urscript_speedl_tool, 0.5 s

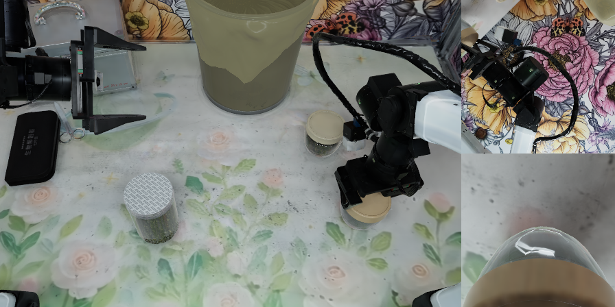R 250 629 356, 0 100 -1, 97 1 26, 82. L -132 414 422, 93 28 24, 3 -71 71, 94. Camera 704, 1 81 58, 100 -1 0

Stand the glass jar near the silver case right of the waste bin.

speedl(in_tool([0.000, 0.000, 0.001, 0.00, 0.00, 0.00]), a=5) # right
rq_move(89) # right
speedl(in_tool([0.000, 0.000, 0.000, 0.00, 0.00, 0.00]), a=5) # left
rq_move(0) # left
